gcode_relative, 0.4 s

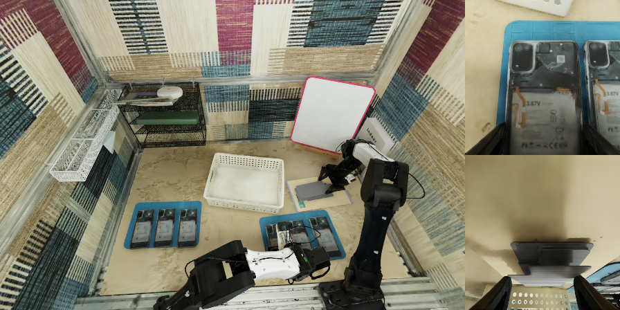R 398 -380 40, -2 41 -91, -100 -5 -1, 69. L 164 -108 30, 59 -3 -81, -2 -100 1, 76. Camera -72 88 879, 65 -7 -76, -14 -99 -2

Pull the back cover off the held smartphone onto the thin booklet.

T1 G91 G1 X0.2 Y-0.3 Z-0.1 A0.1 B-0.1 C0.0 S63.8
T2 G91 G1 X0.0 Y-0.6 Z0.2 A0.1 B0.0 C0.2 S59.6
